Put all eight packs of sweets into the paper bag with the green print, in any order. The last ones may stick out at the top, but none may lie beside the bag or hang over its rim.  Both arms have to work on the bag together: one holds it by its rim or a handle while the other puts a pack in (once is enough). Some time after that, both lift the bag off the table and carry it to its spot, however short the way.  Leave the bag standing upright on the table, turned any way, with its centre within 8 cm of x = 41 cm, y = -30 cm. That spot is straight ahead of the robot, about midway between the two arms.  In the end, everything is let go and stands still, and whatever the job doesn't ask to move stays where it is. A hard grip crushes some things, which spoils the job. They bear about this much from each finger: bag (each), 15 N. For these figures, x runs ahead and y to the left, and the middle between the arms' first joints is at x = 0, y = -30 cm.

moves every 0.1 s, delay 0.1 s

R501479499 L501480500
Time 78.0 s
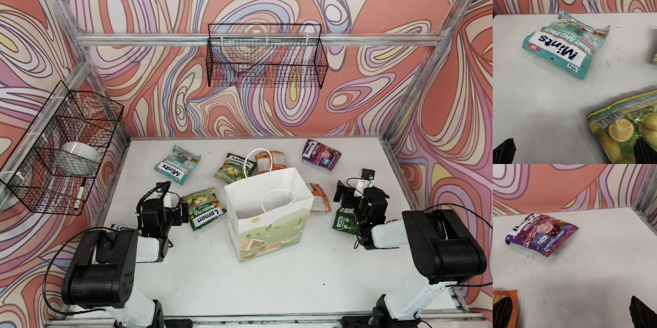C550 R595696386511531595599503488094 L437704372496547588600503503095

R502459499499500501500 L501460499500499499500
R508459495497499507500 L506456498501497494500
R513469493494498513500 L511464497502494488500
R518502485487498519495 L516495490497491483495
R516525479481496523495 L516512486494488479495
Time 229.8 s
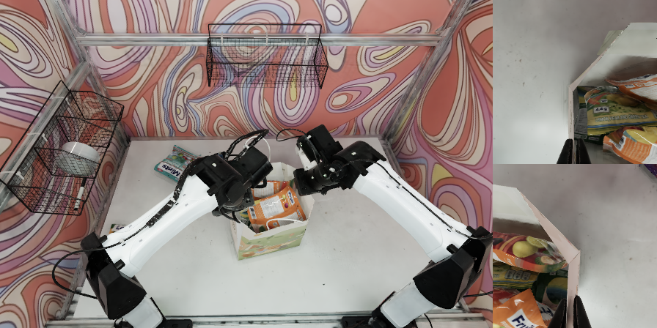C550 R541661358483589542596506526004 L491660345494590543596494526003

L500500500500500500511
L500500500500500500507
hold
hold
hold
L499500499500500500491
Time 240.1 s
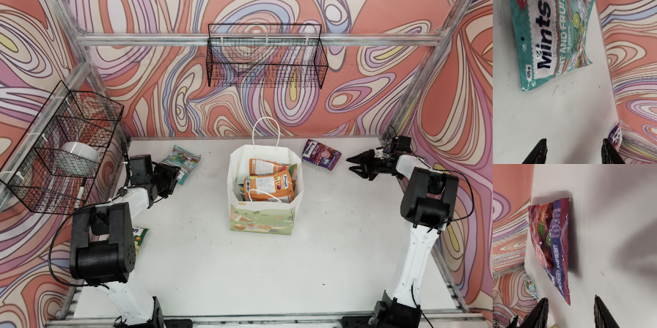C550 R602710419438558553538581456035 L440696394528559576530420551043

R493472517514496502500 L466506505504485499500
R493474515512496501500 L469503505504487500500
R493476514511496501500 L470503504503488501500
R494479512510496501500 L468507502502487501500
R495484509508497500500 L468510500500487502500
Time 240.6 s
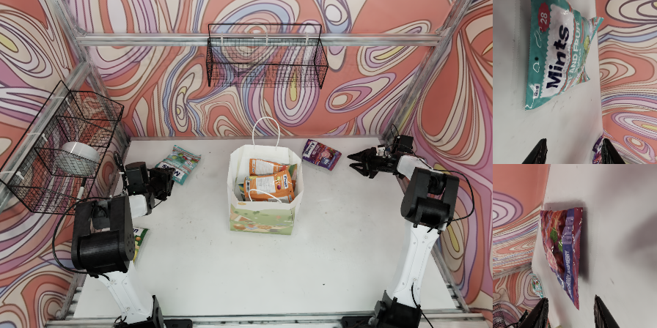C550 R602706422436552556536585462035 L435699396526551582517414549043

R496492504504498500500 L470509499499488502500
R498497501 L471507500500488503500
L471507500500488503500
L471509499499488503500
L472507498498489504500
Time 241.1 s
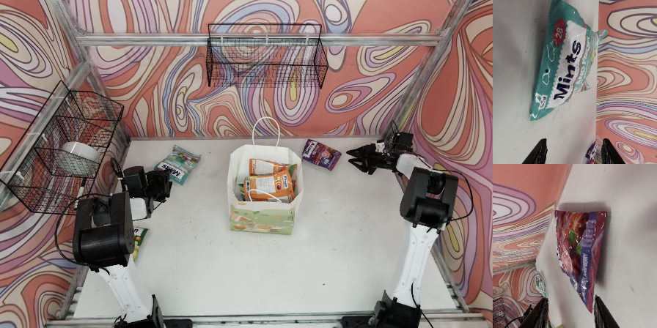C550 R601703424434549557536587467035 L432702397525548584509412547043

L474504498498490505500
L475502497498491506500
L476503497497492506500
L476504496497492506500
L477505496496492506500
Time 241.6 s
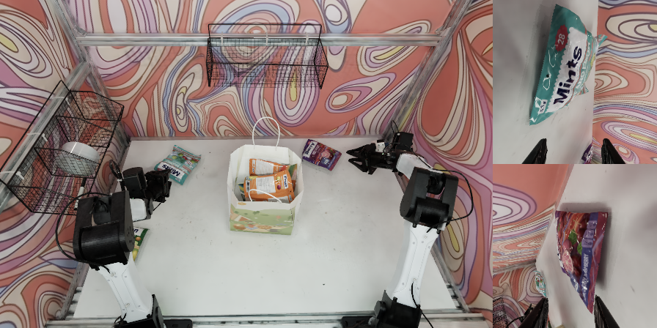C550 R601703424434549558536587467035 L431703398524546585507412546043

L480505496496492506500
L485505497497494506500
L489503498498495505500
L492500498499497504500
L495498499499498502500
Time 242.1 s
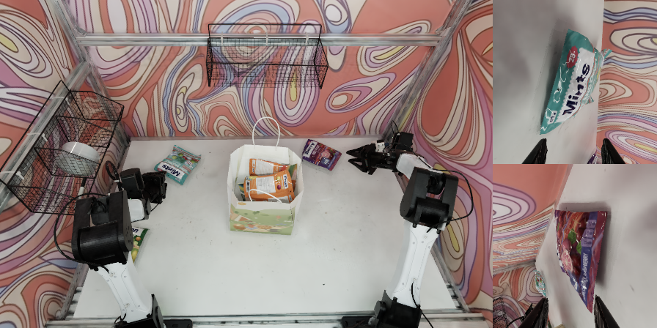C550 R601703423434549557536587467035 L427704397518550585508413549043

L498497499
L500495500
L501493501
L501494502
L501497501
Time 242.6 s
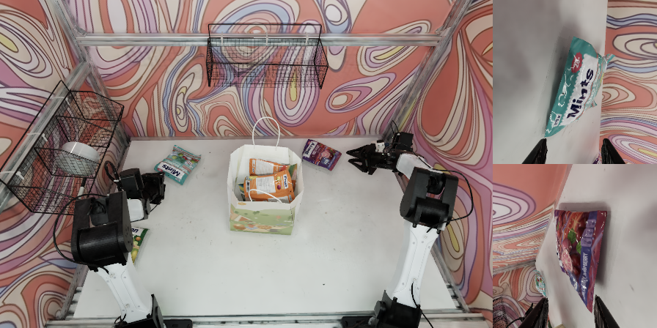C550 R601703423434549557536587467035 L426705396516551585508414550043

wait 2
R499513501
R497525502
R495534504
R492543503
R490547501496500501500
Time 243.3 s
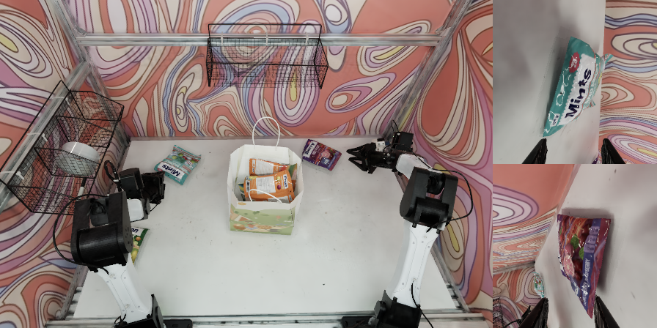C550 R601704425435548559537588470035 L426704396516551585508414550043

R489545500495500502500
R489535502496500502500
R488527504497501502500
R487523506497501501500
R486521508
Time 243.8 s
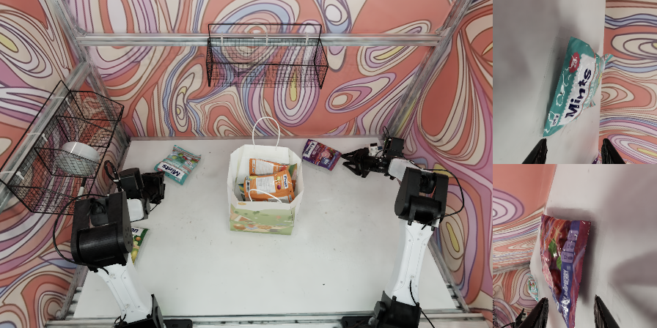C550 R598712427435548558537587469035 L426704396516551585508414550043

R487521509497501501495
R488520510498501501495
R489518510498501501494
R488517510498501501494
R488516510498501501494
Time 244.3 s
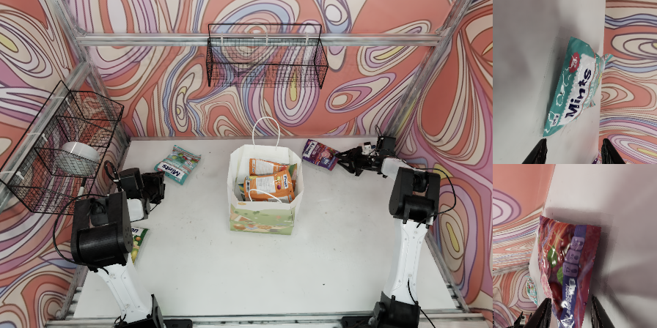C550 R593714430435549558538587469029 L426704396516551585508414550043

R489515509498501502494
R489513508498501502494
R490511507498501502494
R491509507499500501494
R491508507
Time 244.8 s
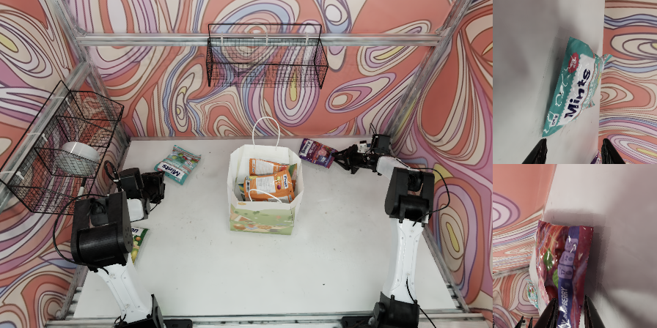C550 R590714433435549558537587468019 L426704396515550585508414550043

R492510505
R493513502497500502500
R494516500496501502500
R495517499496501502500
R495517498496500502500
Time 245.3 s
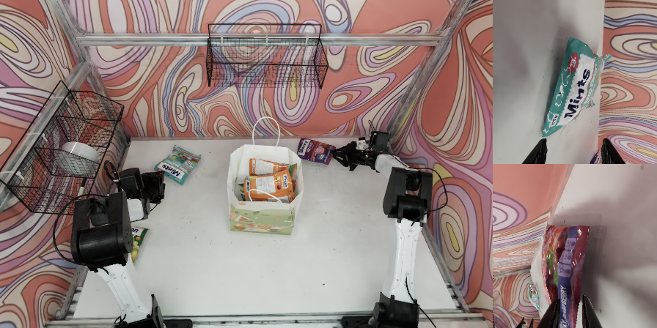C550 R589712435435548559538587469016 L426704396515550585508414550043

R495516498497500502500
R495516498497500502500
R496514499
R497510499
R498504500
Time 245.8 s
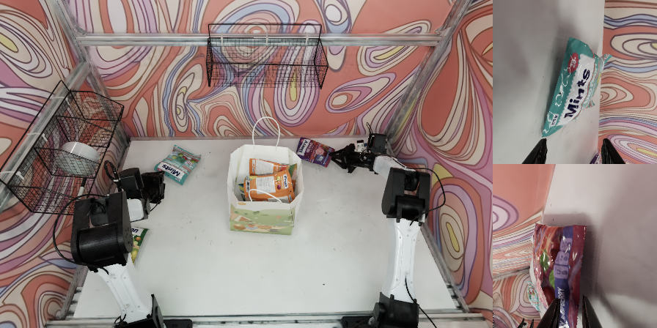C550 R588716435435550557536587466016 L426704396515550585508414550043

hold
hold
hold
R501501498
R501502498
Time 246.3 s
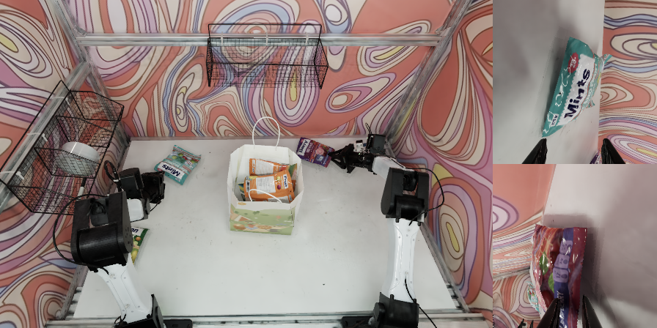C550 R587716435435549558536587467016 L426704396515550585508414550043

R501502498
R501502498
R500501498
R500501498
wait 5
R501499500500500500493
R500499500500500500493
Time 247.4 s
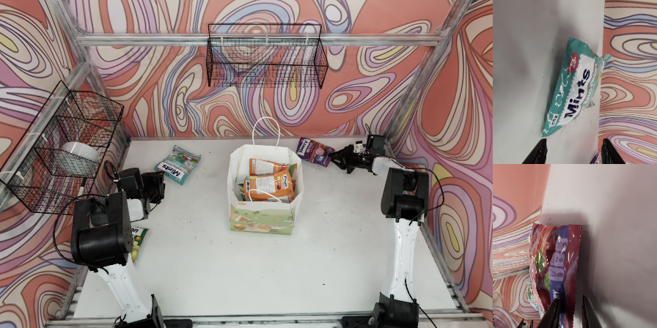C550 R587716435435549557536587467015 L426704396515550585508414550043

hold
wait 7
R501488500
R501478500
R500457500
R500437501
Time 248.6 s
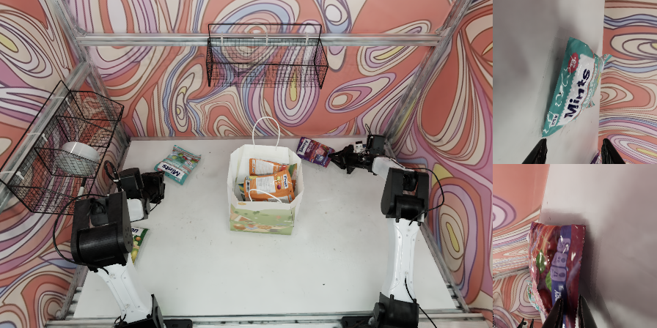C550 R587716434434550557536587466011 L426704396515550585508414550043

R501417503
R502421507506500498500
R502412508509500498500
R501431506508500498500
R501450504507500498500
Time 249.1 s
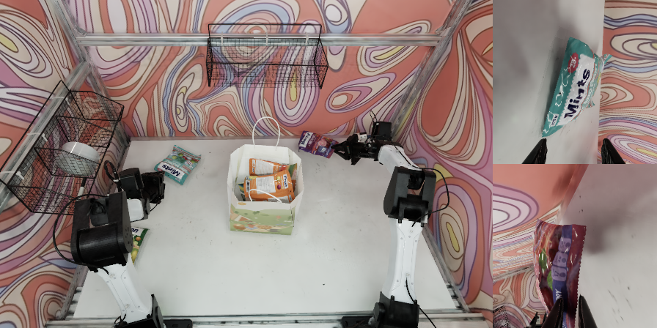C550 R587701434434552555535586462011 L426704396515550585508414550043

R501464502506500499500
R501469503506500499500
R501468504507500498500
R501467505508500498500
R501468506508500498500
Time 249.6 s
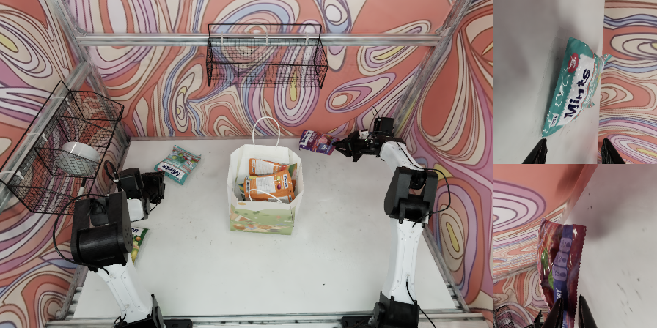C550 R587698433434552554535585461011 L426704396515550585508414550043

R501470506508500498500
R501479505506500499500
R500492502
R500504501
R500509501
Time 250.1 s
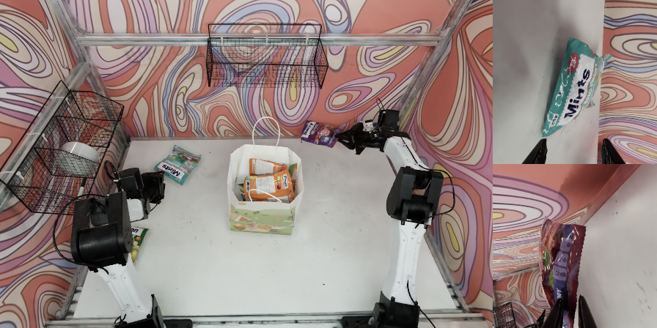C550 R587688435435549558536587467011 L426704396515550585508414550043

R500509501
R500509500
R500509500
R500509500
R499510499
